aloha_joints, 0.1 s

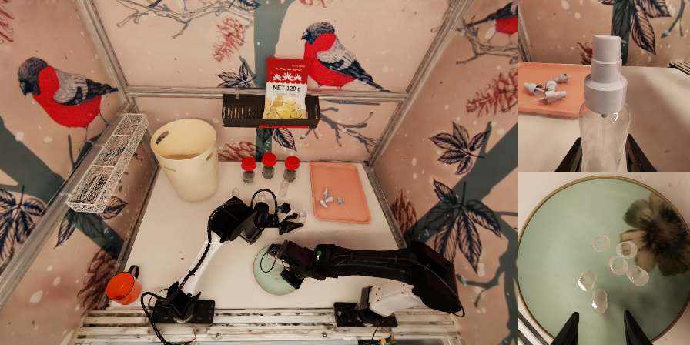R joints 67 81 41 -31 4 11, 121 -47 57, 18 27 -95, 83 -56 0, 40. L joints -37 143 64 77 49 3, 337 -113 50, 6 -100 -5, -100 -6 0, 35. Camera -153 78 916, 66 -1 -75, 1 -100 3
[-0.647, 2.499, 1.116, 1.337, 0.854, 0.044, 0.38, 1.167, 1.417, 0.718, -0.537, 0.070, 0.187, 0.42]

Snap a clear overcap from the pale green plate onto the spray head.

[-0.646, 2.501, 1.111, 1.335, 0.853, 0.052, 0.14, 1.168, 1.459, 0.700, -0.489, 0.072, 0.198, 0.42]
